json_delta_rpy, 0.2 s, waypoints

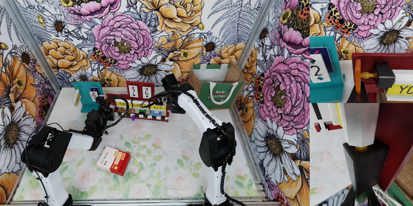R 446 -202 180, 46 -29 -84, 86 -11 51, 17. L 486 180 154, 99 -11 -8, -11 -99 0, 4. Camera -135 -58 885, 65 -1 -76, -1 -100 1

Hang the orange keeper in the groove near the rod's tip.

{"right": {"position": {"x": 1.0, "y": 4.0, "z": 0.0}, "rotation": {"roll": 1.0, "pitch": -0.3, "yaw": 0.4}, "grip": 0.04}, "left": {"position": {"x": 0.7, "y": -6.9, "z": -0.1}, "rotation": {"roll": -0.2, "pitch": 0.3, "yaw": -1.0}, "grip": 0.00}}
